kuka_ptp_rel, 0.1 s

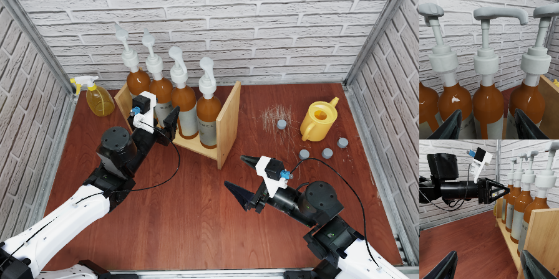R joints 37 43 25 21 -21 1, 220 -75 296, 55 84 2, 84 -55 -1, 70. L joints -27 76 48 28 -2 1, 397 103 324, 90 -44 0, -44 -90 -2, 59. Camera -49 -22 892, 52 2 -86, -2 -100 -3

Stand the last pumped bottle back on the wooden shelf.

R: GRIP(71.4)
L: PTP_REL {A1 -0.01, A2 -0.50, A3 -0.34, A4 -0.11, A5 -0.01, A6 0.00}
L: GRIP(60.0)
